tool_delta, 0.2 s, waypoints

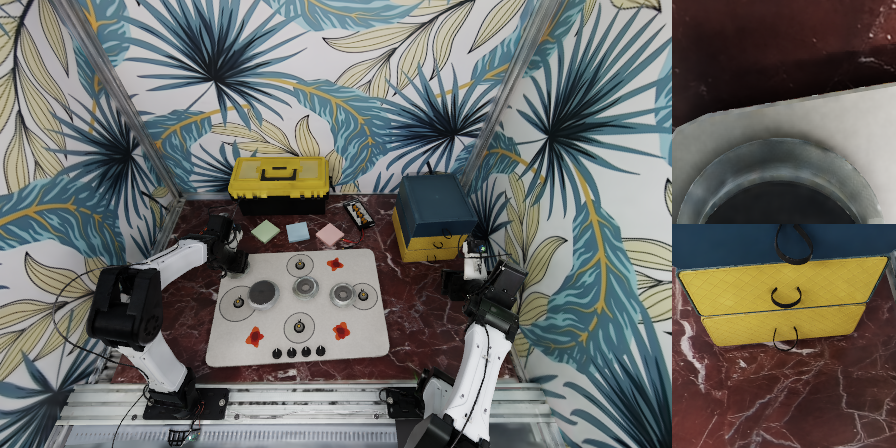R 327 681 379, 2 61 79, 100 -1 -1, 75. L -317 840 495, 3 94 33, 99 1 -13, 62. Camera 888, 1 78 62, 100 -1 0

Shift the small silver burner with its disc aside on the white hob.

R500500500500500500501 L515508466499501502493
